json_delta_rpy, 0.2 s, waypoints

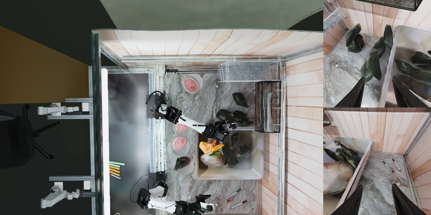R 339 -337 260, 88 16 -44, 17 -99 -1, 60. L 472 172 220, 70 22 -68, 31 -95 1, 59. Camera 44 358 2020, -1 -3 -100, 100 -2 -1

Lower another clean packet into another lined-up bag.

{"right": {"position": {"x": 0.0, "y": 0.0, "z": -0.1}, "rotation": {"roll": 0.0, "pitch": -0.1, "yaw": 0.0}}, "left": {"position": {"x": 2.7, "y": 5.7, "z": 8.5}, "rotation": {"roll": 1.9, "pitch": -1.6, "yaw": 4.5}, "grip": 0.64}}
